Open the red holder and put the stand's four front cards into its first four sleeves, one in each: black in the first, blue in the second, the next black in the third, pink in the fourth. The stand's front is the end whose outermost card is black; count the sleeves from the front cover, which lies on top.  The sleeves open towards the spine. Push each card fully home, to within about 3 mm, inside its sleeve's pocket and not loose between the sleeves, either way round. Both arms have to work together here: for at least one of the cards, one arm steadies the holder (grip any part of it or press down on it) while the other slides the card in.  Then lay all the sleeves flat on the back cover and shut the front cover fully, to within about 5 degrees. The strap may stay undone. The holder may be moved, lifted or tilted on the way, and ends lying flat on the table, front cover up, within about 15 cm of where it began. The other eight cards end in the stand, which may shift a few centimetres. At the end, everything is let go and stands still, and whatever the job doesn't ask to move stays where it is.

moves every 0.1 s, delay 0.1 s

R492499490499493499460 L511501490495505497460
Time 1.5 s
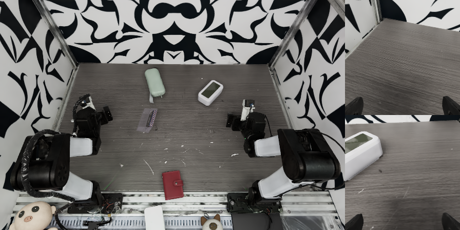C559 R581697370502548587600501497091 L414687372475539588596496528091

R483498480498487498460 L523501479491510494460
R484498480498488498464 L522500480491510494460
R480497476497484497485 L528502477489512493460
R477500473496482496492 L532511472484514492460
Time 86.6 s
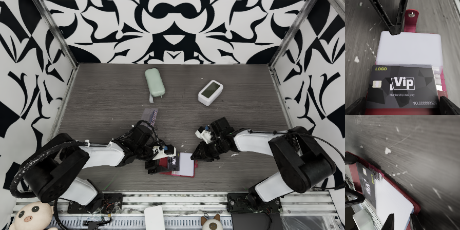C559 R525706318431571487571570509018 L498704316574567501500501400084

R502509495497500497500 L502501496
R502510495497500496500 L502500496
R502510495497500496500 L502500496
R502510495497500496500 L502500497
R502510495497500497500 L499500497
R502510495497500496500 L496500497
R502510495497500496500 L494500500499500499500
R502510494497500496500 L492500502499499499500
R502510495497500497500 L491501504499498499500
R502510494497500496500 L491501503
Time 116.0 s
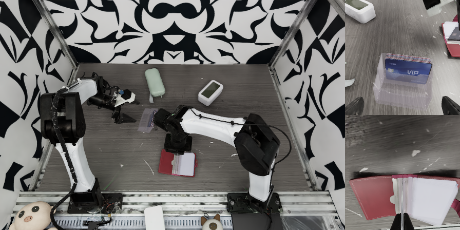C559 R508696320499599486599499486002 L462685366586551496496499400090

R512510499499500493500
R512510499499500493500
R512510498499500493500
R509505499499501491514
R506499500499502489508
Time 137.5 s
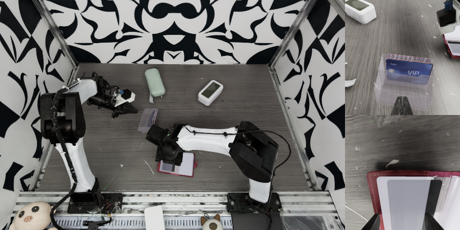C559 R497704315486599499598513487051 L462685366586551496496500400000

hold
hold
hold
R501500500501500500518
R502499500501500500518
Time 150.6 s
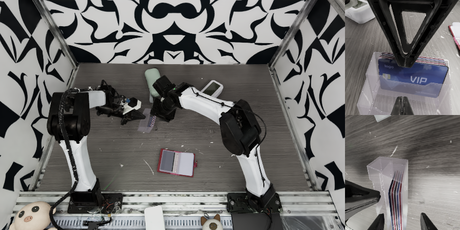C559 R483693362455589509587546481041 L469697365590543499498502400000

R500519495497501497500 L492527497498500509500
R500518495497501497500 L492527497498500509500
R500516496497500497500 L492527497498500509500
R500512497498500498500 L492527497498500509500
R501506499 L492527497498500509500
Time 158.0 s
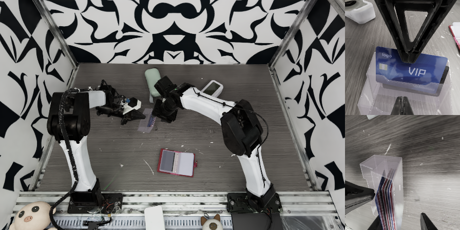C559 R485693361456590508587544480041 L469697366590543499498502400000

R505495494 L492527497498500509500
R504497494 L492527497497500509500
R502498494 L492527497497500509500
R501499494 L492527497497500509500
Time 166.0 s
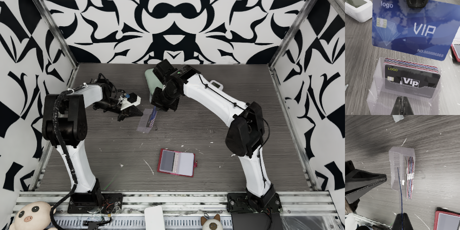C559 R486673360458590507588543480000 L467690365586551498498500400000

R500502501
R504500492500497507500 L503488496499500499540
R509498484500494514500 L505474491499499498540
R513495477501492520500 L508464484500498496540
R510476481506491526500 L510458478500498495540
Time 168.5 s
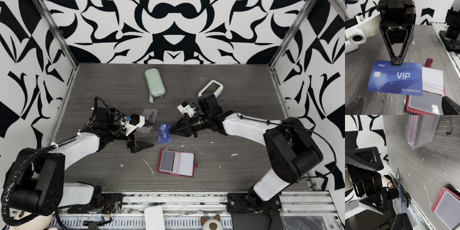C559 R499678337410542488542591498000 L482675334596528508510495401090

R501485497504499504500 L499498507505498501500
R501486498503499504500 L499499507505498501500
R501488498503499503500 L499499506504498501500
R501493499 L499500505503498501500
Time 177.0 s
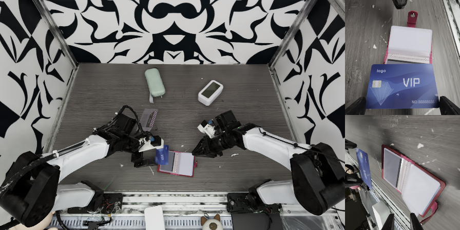C559 R525692318427567488567574507018 L486692319573569499499499400084

hold
R496509499 L505504500500501501500
R491516499500502500500 L509508500
R489522499499503500500 L513513500500502501500
R487524500498504499500 L513516501500501502500
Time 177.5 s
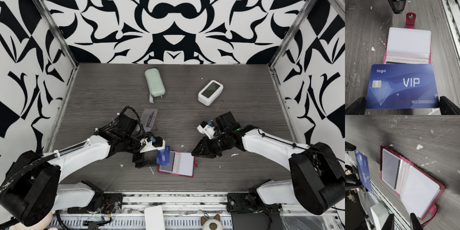C559 R524694318427567489567574508018 L488692318573569498497500400084

R490520504499505500500 L514517502500501502500
R494516506500504500500 L514515504
R497513505500503501500 L513514505501501501500
R498513504 L511513505
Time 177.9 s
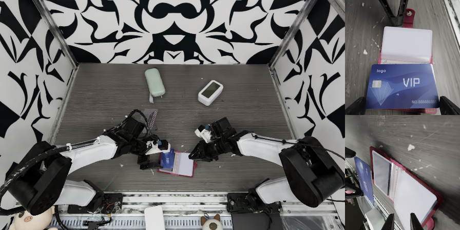C559 R522700317427568490567574506018 L492697318571570496495499400084

R500513502 L508510504
R501513502 L507508504
R502513500498502498500 L505507503
R503512499497502497500 L504509502
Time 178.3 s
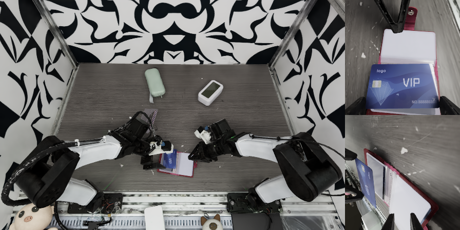C559 R522704318427567491567574506018 L495699318571570496494501400084

R505512498497502496500 L503509501
R506513497496502495500 L503509501
R507514496496502494500 L502508501
R509516495495503493500 L502508501
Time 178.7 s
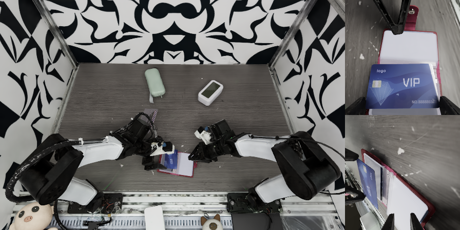C559 R522704318427568491567574506018 L496701318571570496494501400084

R511518494495503492500 L502508501
R511519493494503492500 L502508501
R511519493494503492500 L501507501
R511519493494503492500 L501506501
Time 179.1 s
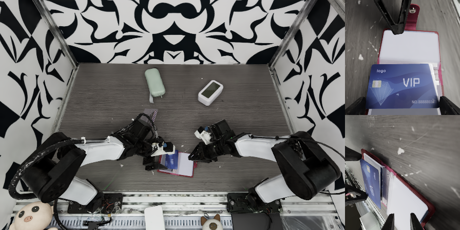C559 R522704318427568491567574506018 L496702318571570497494501400084

R511519493494503492500 L500505500
R511519493494503492500 L500505500
R511519493494503492500 L500505500
R511519493494503492500 L500504500
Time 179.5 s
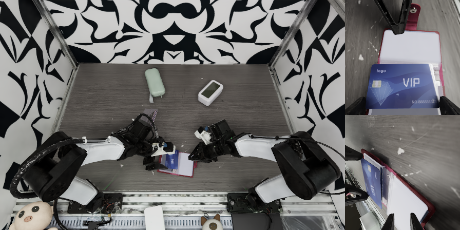C559 R522704318427568491567574506018 L496703318571570497494501400084

R511519493494503492500 L500502500
R511519493494503492500
R511519493494503492500
R511519493494503492500
R511519493494503492500 L501502501
R511519493494503492500 L501503501
R511519493494503492500 L502503501500501500500
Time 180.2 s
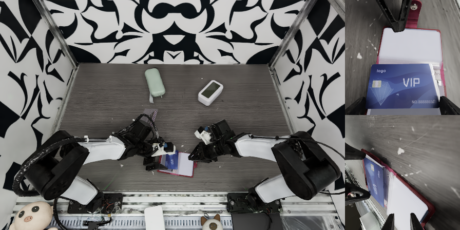C559 R522704318427568491567574506018 L496704318571571496495500400084

R511519493494503492500 L503501500
R511519493494503492500 L503500500
R511519493494503492500 L503499500
R511519493494503492500 L502498500
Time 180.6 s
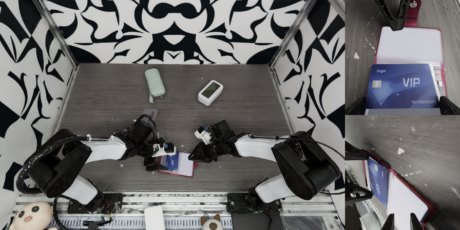C559 R522704318427568491567574506018 L497704318570571496494500400084

R511519493494503492500 L501499501
R511519493494503492500
R511519493494503492500
R511519493494503492500
R511519493494503492500
R511519493494503492500
R511519493494503492500
R511519493494503492500 L500498500
R511519492494503492500 L501497500500501500500
R511519493494503492500 L501497500
R511519493494503492500 L501497499
R511519493494503491500 L502497499
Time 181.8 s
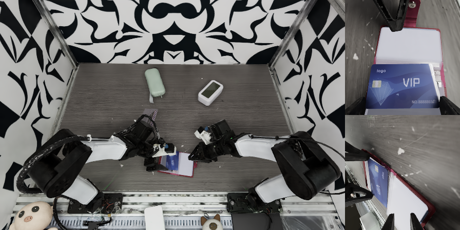C559 R522704318427568491567574507018 L497705318570571495494500400084

R511519493494503491500 L502497499
R511519493494503492500 L502497499
R511518494494503492500 L502497499
R511518494494503492500 L501497500
R511518493494503492500 L501497501
R511518494494503492500 L501497501
R511518494494503492500 L501498501
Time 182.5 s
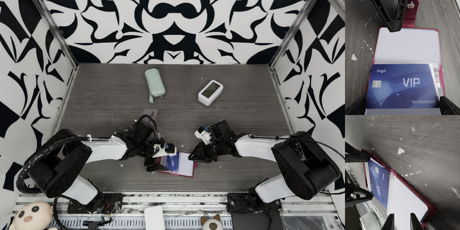C559 R522704318427568491567574507018 L497704317570571495493499400084

R511518494494503492500 L501498501
R511518493494503492500
R511518494494503492500 L501498501
R511518494494503492500
R511518494494503492500 L500498500
R511518494494503492500 L500497500
R511518494494503492500 L501498500
R511518494494503492500 L501499499500501500500
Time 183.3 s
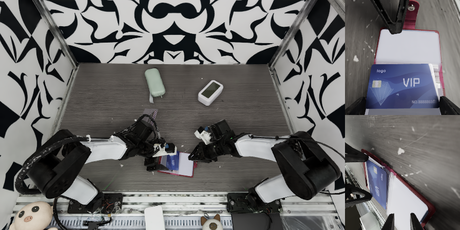C559 R522704318427568491567574507018 L497704318571571495493500400084

R511518494494503492500
R511518493494503492500
R511518494494503492500 L499501498
R511518494494503492500 L499501499
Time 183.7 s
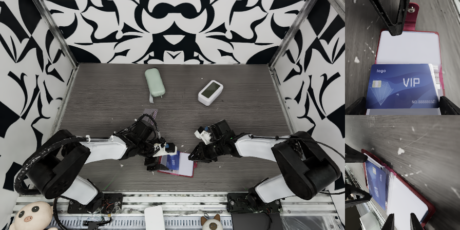C559 R522704318427568491567574507018 L498703318571571495493500400084

R511518494494503492500 L500501499
R511518494494503492500 L500501499
R511518494494503492500
R511518494494503492500
R511518494494503492500
R511518494494503492500 L500502499
R511518494494503492500 L500502500
R511518494494503492500 L500502500501500501500
R511518494494503492500 L500502500
R511518494494503492500 L499502500
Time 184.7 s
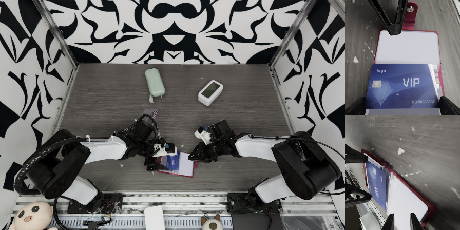C559 R522704318427568491567574507018 L498703317570571495492500400084

R511518493494503492500 L499502501
R511518494494503492500 L499502501
R511518494494503492500 L499502501
R511518494494503492500 L499502501
R511518494494503492500 L499502501
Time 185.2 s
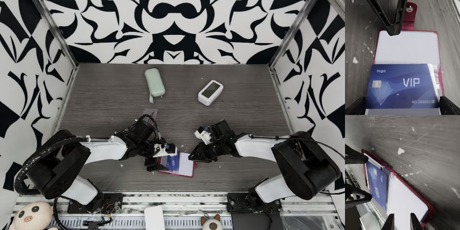C559 R522704318427568491567574507018 L498703317570571495492501400084

R511518494494503492500
R511518494494503492500
R511518494494503492500 L499502499
R511518494494503492500 L499501499
R511518494494503492500 L499501499
R511518493494503492500 L499501499
R511518494494503492500 L499501499
R511518494494503492500 L499501498
R511518494494503492500 L499501499
R511518494494503492500 L499501499
R511518494494503492500 L499501499
R511518494494503492500
R511518494494503492500
R511518494494503492500
R511518494494503492500
R511518493494503492500 L499501499
R511518494494503492500
R511518494494503492500
R511518494494503492500
R511518494494503492500 L499501499501502500500
R511518494494503492500 L500501498
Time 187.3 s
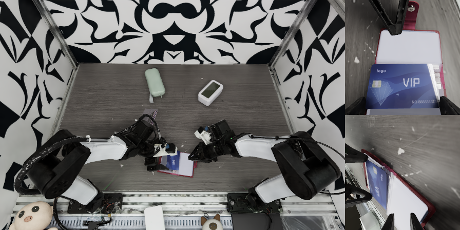C559 R522704318427568491567574507018 L498703318570571496492502400084

R511518493494503492500 L500501497
R511518494494503492500 L501501496
R511518494494503492500 L501501495500502500500
R511518494494503492500 L502501495
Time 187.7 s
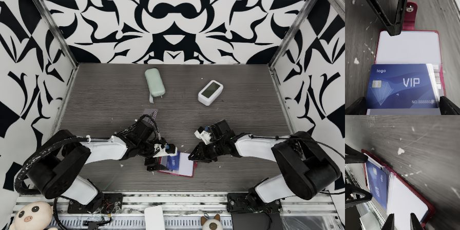C559 R522704318427568491567574507018 L498703318570571496491502400084

R511518494494503492500 L502501494
R511518494494503492500 L502501495
R511518493494503492500 L501501496
R511518494494503492500 L501501497
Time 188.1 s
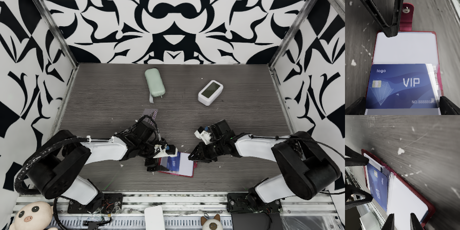C559 R522704318427568491567574507018 L498704317571571495490502401084

R511518494494503492500 L501501498
R511518494494503492500 L501501498
R511518494494503492500
R511518493494503492500
R511518494494503492500
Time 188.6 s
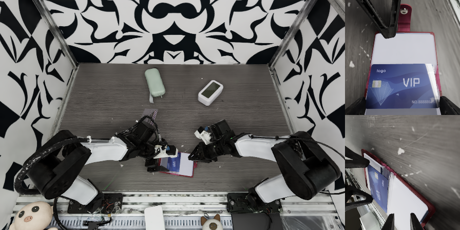C559 R522704318427567491567574507018 L499704316571571494489502401084

R511518494494503492500
R511518494494503492500
R511518494494503492500
R511518494494503492500 L498501502
R511518493494503492500 L497501503
R511518493494503492500 L496501505499498501500
R511518494494503492500 L495501506
R511518494494503492500 L495501507499497501500
R511518494494503492500 L494501508500497501500
R511518494494503492500 L495501508
R511518494494503492500 L496501507
R511518494494503492500 L496500507
R511518494494503492500 L496500507
R511518494494503492500 L496500507
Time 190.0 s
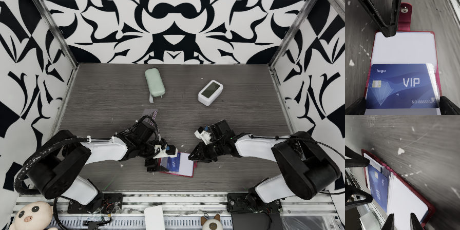C559 R522704318427567491567574507018 L498704316570571494490502401084

R511518494494503492500 L497500506
R511518494494503492500 L500499504
R511518493494503492500 L503496502
R511518494494503492500 L503496502
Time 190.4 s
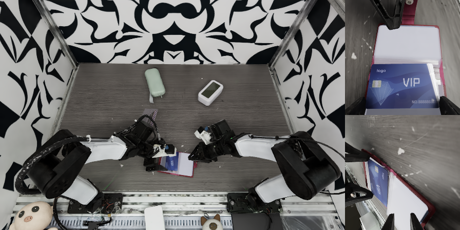C559 R522704318427567491567574507018 L497705318569572496492502400084

R511518494494503492500 L503496502
R511518494494503492500 L503496502
R511518494494503492500 L503496502
R511518494494503492500 L503496502
R511518494494503492500 L503496502
R511518494494503492500 L503497502
R511518494494503492500 L503497501
R511518493494503492500 L503497501
R511518494494503492500 L502497501
R511518494494503492500 L502498500
R511518494494503492500 L502498500
R511518494494503492500
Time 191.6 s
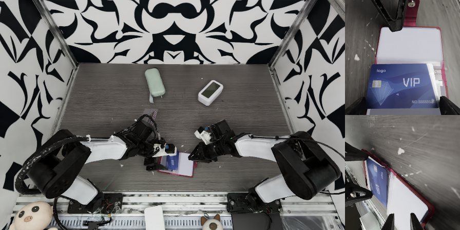C559 R522704318427567491567574507018 L497704318569572496492503400084

R511518494495503492500
R511518494494503492500
R511518493494503492500
R511518493494503492500 L500500499498499500500
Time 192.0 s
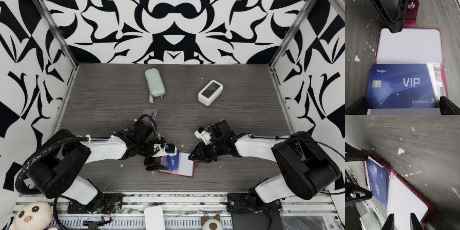C559 R522704318427567491567574507018 L497704318570571496492502400084

R511518494494503492500 L500500499497498500500
R511518494494503492500 L500500499497498500500
R511518494494503492500
R511518494494503492500
R511518494494503492500
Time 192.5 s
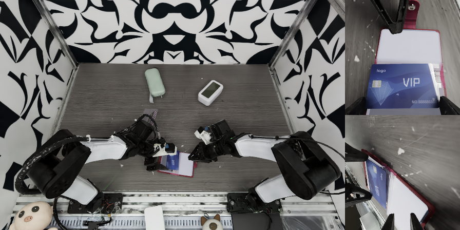C559 R522704318427567491567574507018 L497704318570571495493501400085

R511518494494503492500
R511518493494503492500
R511518494494503492500
R511518494494503492500
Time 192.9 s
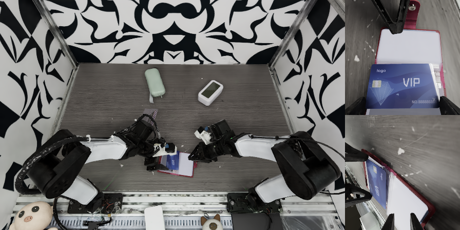C559 R522704318427567491567574507018 L497704318570571495493500400084

R511518493494503492500
R511518493494503492500 L500501500
R511518494494503492500
R511518494494503492500
R511518494494503492500
R511518494494503492500
R511518494494503492500
R511518494494503492500
R511518493494503492500
R511518493494503492500
R511518494494503492500 L500500500502501500500
R511518494494503492500 L500500500503502500500
R511518494494503492500 L500500500503502500500
R511518494495503492500 L500500500503502500500
R511518494494503492500 L500500500503502500500
R511518493494503492500 L500500500503502500500
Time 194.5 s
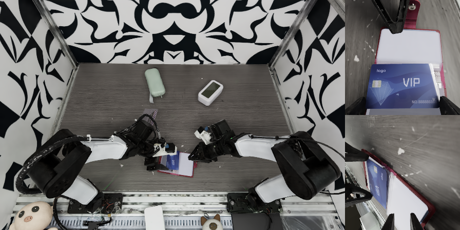C559 R522704318427567491567574507018 L497704318570571495493501400085

R511518494494503492500
R511518494494503492500
R511518494494503492500
R511518494494503492500
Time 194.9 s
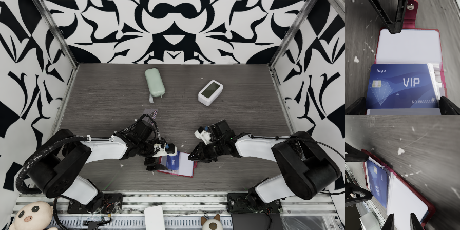C559 R522704318427567491567574507018 L497704318570571495491502400085

R511518494494503492500 L500500500
R511518493494503492500 L501501498
R511518494494503492500 L501501496500501501500
R511518493494503492500 L502501495
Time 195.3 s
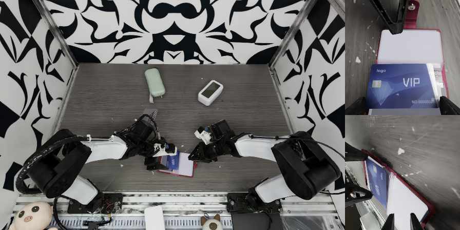C559 R522704318427567491567574507018 L498704318570571496491503400085

R511518494494503492500 L502501493
R511518494494503492500 L502500493499502500500
R511518494494503492500 L501501494
R511518493494503492500 L500500495
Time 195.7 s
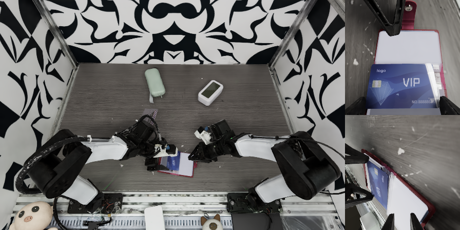C559 R522704318427567491567574507018 L498704318570571496490504401085

R511518494494503492500 L501500495
R511518494494503492500 L501500495
R511518494494503492500 L501500495
R511518494495503492500 L500500496
R511518493494503492500 L500500497
R511518494494503492500 L500500497
R511518494494503492500 L500500497
R511518494494503492500 L500500497
R511518494494503492500 L500500497
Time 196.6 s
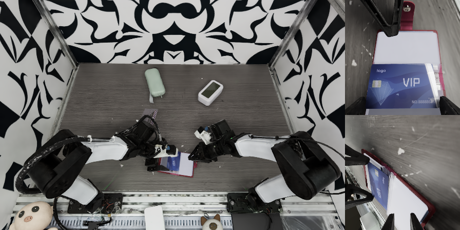C559 R522704318427567491567574507018 L498704317570571495489503401085

R511518493494503492500
R511518493494503492500
R511518494494503492500
R511518494494503492500
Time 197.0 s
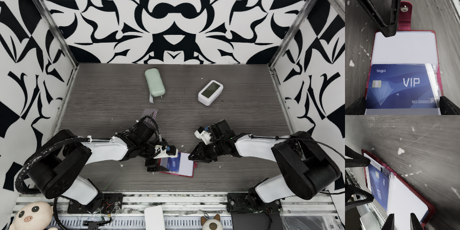C559 R522704318427567491567574507018 L498704316570571494489503401085

R511518494494503492500
R511518494494503492500 L500500499498500500500
R510518494494503492500 L500500497497500500500
R510519494494503492500 L501501498497501499500
R510519494494503492500 L502501500
R510519494494503492500 L504501501499502497500
R510520494494503491500 L506502501498503496500
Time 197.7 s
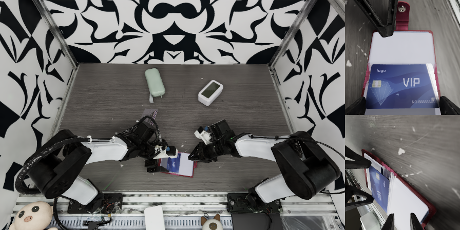C559 R522704318427567491567574507018 L498704316570571493488501401085

R510521494494503491500 L509502501499503496500
R510521494494503491500 L510502502499503496500
R511521494494503491500 L511501502499502497500
R511521494495504491500 L513501501499502498500
